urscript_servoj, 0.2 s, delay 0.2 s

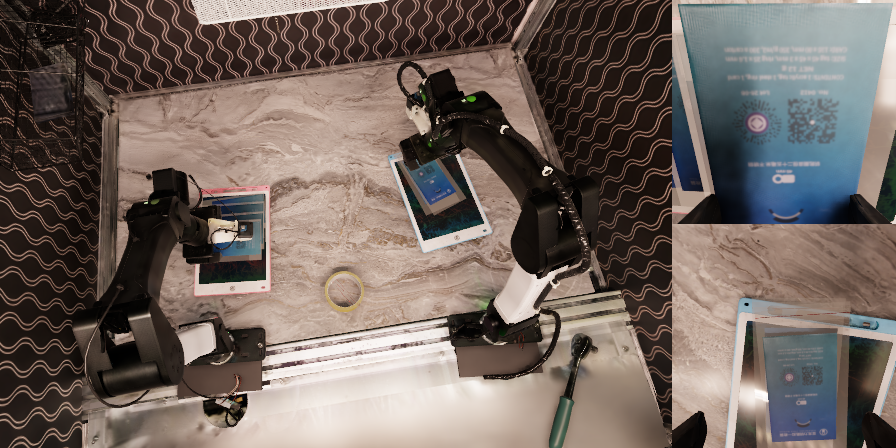R joints 17 109 89 -57 -1 -4, 393 -184 107, 21 7 -97, 35 -94 0, 92. L joints 7 79 47 -53 10 97, 234 303 63, 9 -15 -98, -100 1 -10, 75. Camera -25 36 918, 31 -1 -95, -7 -100 -2
servoj([0.3053, 1.8962, 1.5518, -0.9915, -0.0118, -0.0660]) # right
rq_move(2) # right
servoj([0.1138, 1.3853, 0.8222, -0.9189, 0.1765, 1.6997]) # left
rq_move(48) # left

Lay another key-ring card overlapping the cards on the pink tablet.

servoj([0.2775, 1.9824, 1.5724, -1.1169, -0.0031, -0.0859]) # right
rq_move(0) # right
servoj([0.1158, 1.3790, 0.8187, -0.8985, 0.1853, 1.6909]) # left
rq_move(84) # left
